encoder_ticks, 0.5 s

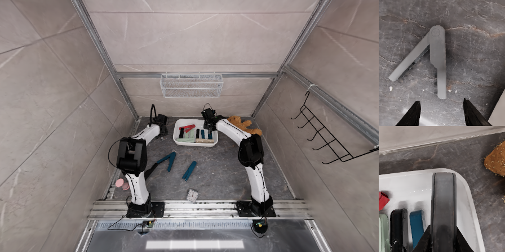R joints 29 132 116 -44 25 35, 528 -107 116, 58 -16 -80, -24 -97 2, 26. L joints -7 115 84 -35 -17 -31, 474 287 86, 43 23 -87, 46 -89 -1, 51. Camera -47 65 801, 64 0 -76, -1 -100 0
2374,3551,3364,1543,2327,2444,26,1963,3353,3008,1647,1858,1691,51

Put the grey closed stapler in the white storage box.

2386,3563,3259,1652,2335,2463,0,1992,3455,3016,1749,1871,1720,52
